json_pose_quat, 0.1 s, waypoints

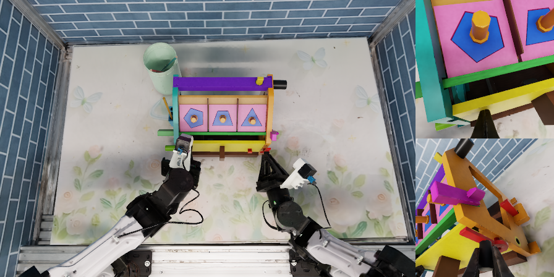R 290 -138 124, 97 19 -17, 1 -70 -72, 13. L 318 84 137, 83 -24 -51, -28 -96 0, 0. Camera 154 18 868, 26 2 -97, -1 -100 -2
{"right": {"position": [0.290, -0.138, 0.124], "rotation": [0.309, -0.729, 0.235, -0.563], "gripper": 0.013}, "left": {"position": [0.318, 0.084, 0.137], "rotation": [0.070, 0.859, -0.121, 0.492], "gripper": 0.000}}

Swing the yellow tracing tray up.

{"right": {"position": [0.294, -0.138, 0.124], "rotation": [0.306, -0.729, 0.237, -0.564], "gripper": 0.000}, "left": {"position": [0.317, 0.084, 0.137], "rotation": [0.068, 0.859, -0.122, 0.492]}}
